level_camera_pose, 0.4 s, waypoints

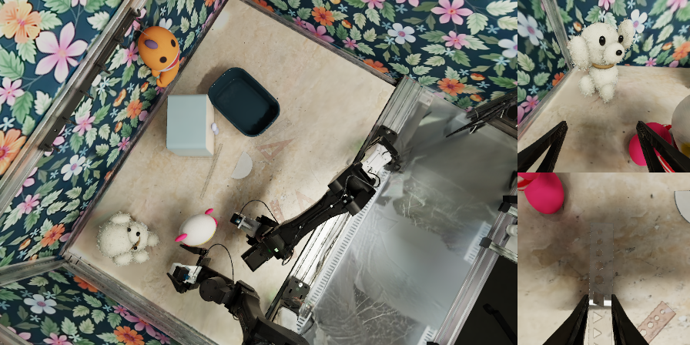R -18 1062 -75, -34 92 21, 49 -2 87, 30. L -258 987 -179, -88 29 38, 40 3 91, 92. Camera 1088, 0 99 10, 100 0 0
R496765231466592521549498587030 L436747205412529538540503591092

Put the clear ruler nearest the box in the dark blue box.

R498747268465591525557499582025
